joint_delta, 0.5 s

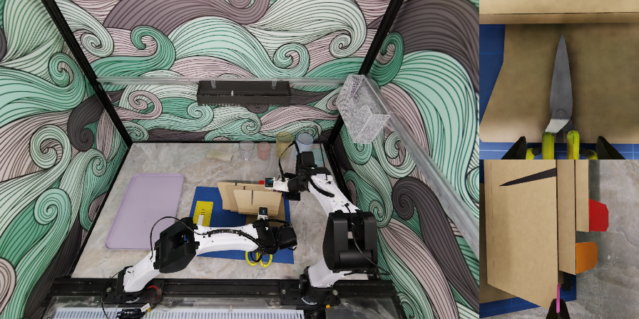R joints 2 91 65 -44 -23 -84, 347 -228 126, 32 40 -86, 95 -6 32, 1. L joints -76 134 108 -57 -26 -71, 183 -142 43, 46 -1 -89, -6 -100 -2, 54. Camera -127 -68 887, 65 1 -76, 1 -100 0

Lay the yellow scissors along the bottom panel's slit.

R500500500500500500499 L502499471533501503501
